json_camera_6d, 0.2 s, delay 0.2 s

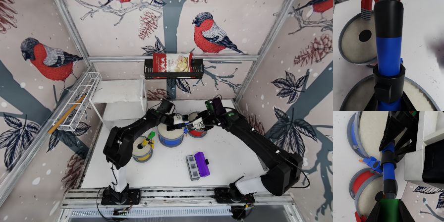R 173 61 784, -39 14 91, -35 -94 -1, 24. L 85 93 859, 68 34 65, -2 89 -45, 29. Camera 879, 0 -65 -76
{"right": {"position": [0.173, 0.061, 0.784], "rotation": [-0.849, 0.326, -0.415, -0.353, -0.935, -0.013], "gripper": 0.024}, "left": {"position": [0.085, 0.093, 0.859], "rotation": [0.732, -0.293, -0.615, -0.019, 0.894, -0.447], "gripper": 0.029}}

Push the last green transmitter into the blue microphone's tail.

{"right": {"position": [0.160, 0.072, 0.796], "rotation": [-0.839, 0.330, -0.432, -0.362, -0.932, -0.008], "gripper": 0.000}, "left": {"position": [0.087, 0.093, 0.852], "rotation": [0.731, -0.288, -0.619, -0.026, 0.894, -0.447], "gripper": 0.000}}
